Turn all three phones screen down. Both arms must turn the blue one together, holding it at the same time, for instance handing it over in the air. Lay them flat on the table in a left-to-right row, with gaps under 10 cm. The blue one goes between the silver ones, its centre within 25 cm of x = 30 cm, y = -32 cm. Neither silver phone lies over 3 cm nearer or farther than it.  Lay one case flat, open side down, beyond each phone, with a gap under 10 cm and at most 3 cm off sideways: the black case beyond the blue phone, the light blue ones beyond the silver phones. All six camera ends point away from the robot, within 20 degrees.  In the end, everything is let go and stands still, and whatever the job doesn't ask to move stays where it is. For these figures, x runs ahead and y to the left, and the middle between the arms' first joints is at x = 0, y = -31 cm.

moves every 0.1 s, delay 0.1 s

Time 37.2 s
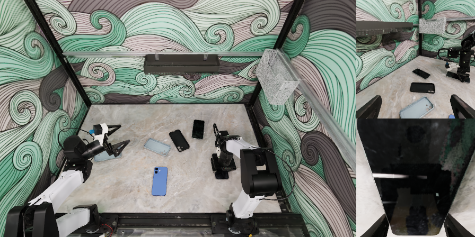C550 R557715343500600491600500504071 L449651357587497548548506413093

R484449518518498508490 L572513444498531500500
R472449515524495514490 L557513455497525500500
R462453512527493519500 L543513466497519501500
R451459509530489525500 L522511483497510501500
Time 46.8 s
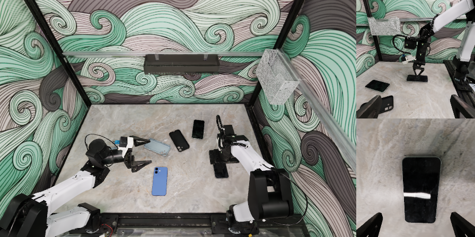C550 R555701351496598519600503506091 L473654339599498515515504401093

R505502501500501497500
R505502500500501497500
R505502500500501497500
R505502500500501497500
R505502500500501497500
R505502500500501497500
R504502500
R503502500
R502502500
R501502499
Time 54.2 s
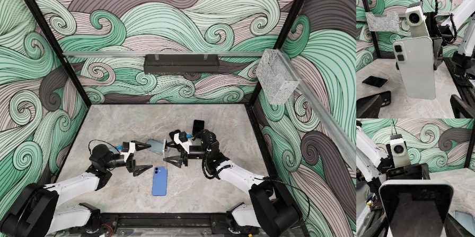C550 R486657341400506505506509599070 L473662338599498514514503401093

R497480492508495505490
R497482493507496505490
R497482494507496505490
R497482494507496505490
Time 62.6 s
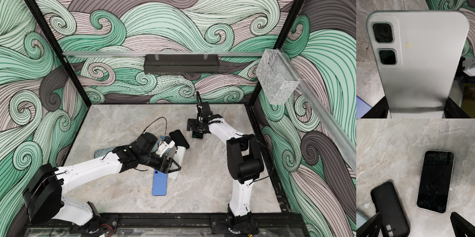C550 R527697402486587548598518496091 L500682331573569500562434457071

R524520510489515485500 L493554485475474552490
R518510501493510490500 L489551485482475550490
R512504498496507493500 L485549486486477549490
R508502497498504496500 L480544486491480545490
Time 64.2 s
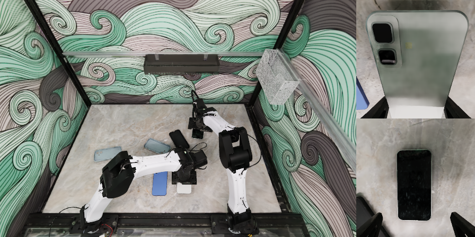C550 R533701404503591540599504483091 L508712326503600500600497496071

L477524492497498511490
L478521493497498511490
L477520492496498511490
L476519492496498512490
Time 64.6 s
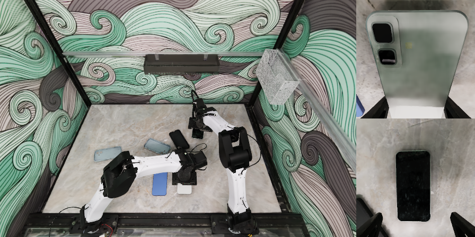C550 R533702404504591540598503483091 L508714326504600501600496496071

L475518491496498512490
L475518491496498512490
L475517491496498512490
L475517491496498512490
L475517491496498512490
L475517491496498512490
L475517491496498512490
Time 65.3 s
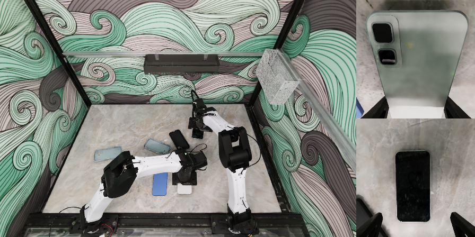C550 R533702405504592540598503483091 L508714326503600500600497496071

L477515492497498511490
L482510494498498508490
L487505496499499506490
L487505496499499506490
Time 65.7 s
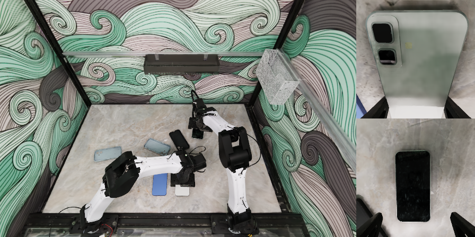C550 R533702405504592540598503483091 L505717325499600499600501497071

R499502501 L491503497499499504490
R499505503 L494501498499500503490
R497510505499499500500 L494501498499500503524
R496513508498499500500 L494501498499500503524
R495516508497499500500 L495501498499500502516
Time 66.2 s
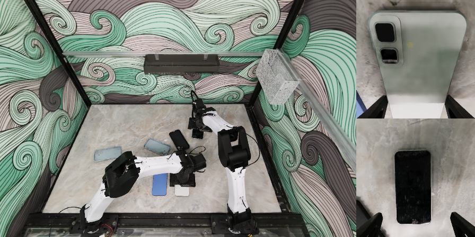C550 R533704406505592539598502483091 L505717325497600499600503498093

R495518506497499499500 L497502499
R497520501496499499500 L497502499
R498521498495499499500 L498502499
R498518498496499499500 L497502499
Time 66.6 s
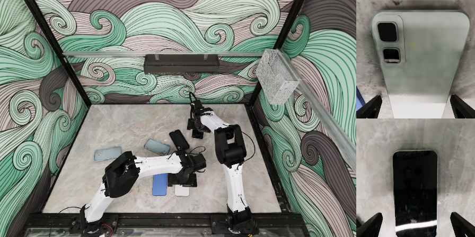C550 R532711407506593535598501483091 L505717325497600499600503498093

R498516499497499499500 L497502499
R499512499 L497502499
R498510499498499500500 L497502499
R498509500 L497502499
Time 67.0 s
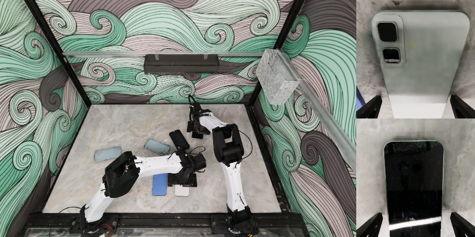C550 R532716407506594532598499483091 L505717325497600499600503498093

R498509501498499500500 L498502499
R498511500 L498502498
R499515499497499499500 L498502498
R500515496497499499500 L498502498
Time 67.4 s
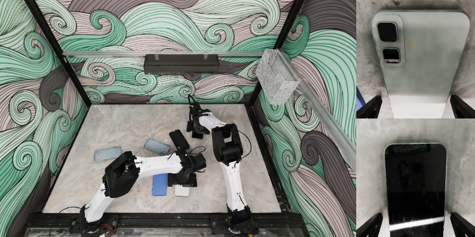C550 R532716408506594533598499483091 L505717325497600499600503498093

R500514495497499499500 L498502499
R500514494496499499466 L498502499
R500514494496499499466 L498502499
R501514493496499499481 L498502498
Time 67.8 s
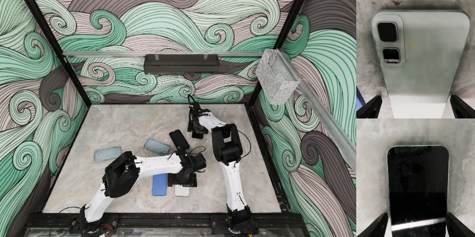C550 R531716409506594533599500483070 L505717325497600499600503498093

R503514492496499499488 L498502498
R503515492496499499488 L498502498
R503515492496499499488 L498502499
R502514492496499499490 L498496499
R502514492496499499490 L498490499
R502514492496499499490 L498479498
R502514492496499499490 L498467498
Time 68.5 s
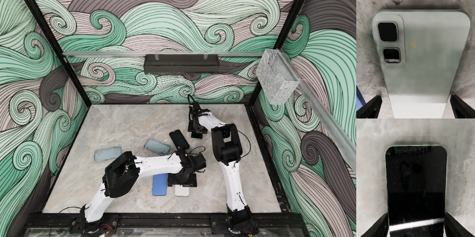C550 R531716409506594533599500483070 L504716325496600498600504498093

R502509492496499499490 L502458500
R502503492496499499490 L504452502501500496500
R501492491496499499490 L500453502501500491500
R501481491497499500490 L496454502501499486500
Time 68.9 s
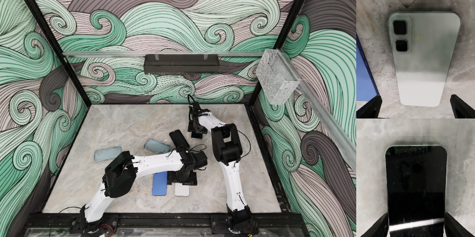C550 R531716409506594533599500483070 L504709324495600497600505498093

R496467484500497504490 L493452504501499477500
R491454481505496508490 L493453508502499470500
R483443471512493515490 L495451513505500462500
R474433470519490522490 L501448515508502455500
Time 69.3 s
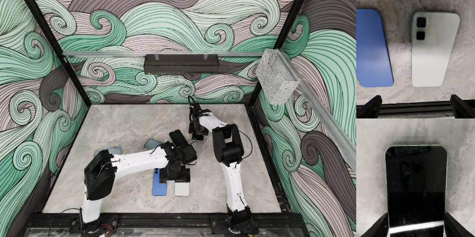C550 R532714400503596528599501484070 L495699324512599496599488501093

R464424471528486529490 L504442517513505449500
R455418476535483534490 L506436519518507446500
R449415473539479538490 L506431521525510443500
R444413471542475540490 L506426522531513443500
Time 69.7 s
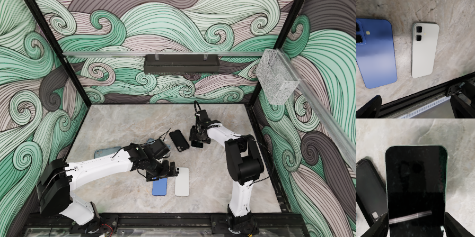C550 R526702383478588543596526496070 L487689327551586505586449499093

R441409467544471541490 L504421523539515444500
R439405464546468542490 L504416523545516446500
R439401460547465541490 L501413521552517450500
R440399455548463541490 L497410519557518454500
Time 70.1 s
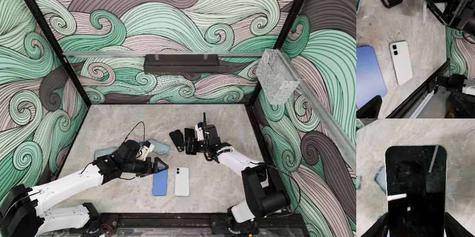C550 R513690368441560554580553528070 L481678332583552520556421477093

R443399452548462538490 L495409515562517460500
R448399447548461536490 L491409511565516465500
R454402446548463533490 L490412505565515471500
R461406444547465530490 L487416501565514475500
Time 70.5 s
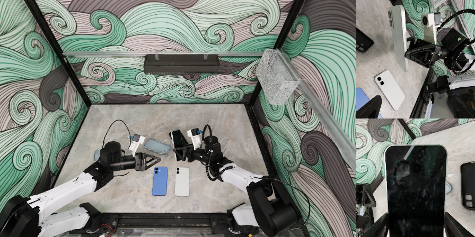C550 R497676354413523543548559565070 L477664339595515527529426439093

R469415448543469526490 L488428497559512481500
R475427451539473523490 L488438493555510485500
R485442460532480518490 L490446489546507489500
R491452467527485515490 L492454488539506492500
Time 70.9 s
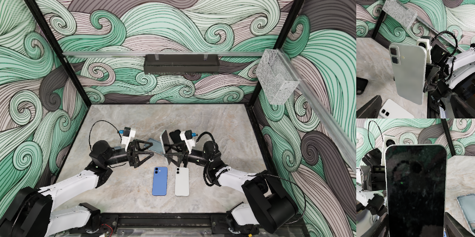C550 R487662343402497521518543588070 L474653343598493521515452414093

R498460476521490511490 L494463488530504494500
R501467483516494509490 L496471490523503495500
R502473487513496507490 L497475492518502496500
R502475489512497507490 L497477494516501496500
